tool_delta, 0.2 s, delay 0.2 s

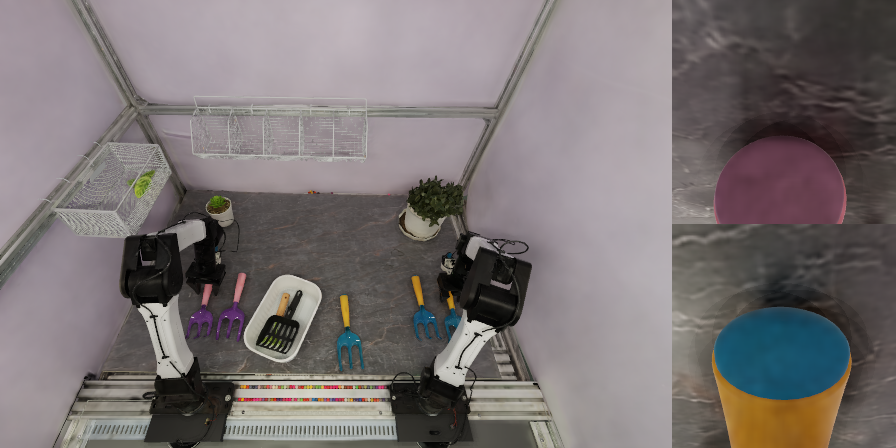R 385 869 398, 0 98 -18, 100 0 0, 51. L -398 869 418, -15 92 -36, 99 16 -1, 51. Camera 889, 1 78 63, 100 -2 0

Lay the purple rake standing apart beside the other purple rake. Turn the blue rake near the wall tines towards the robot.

R496499475500500500501 L497500470499502500501
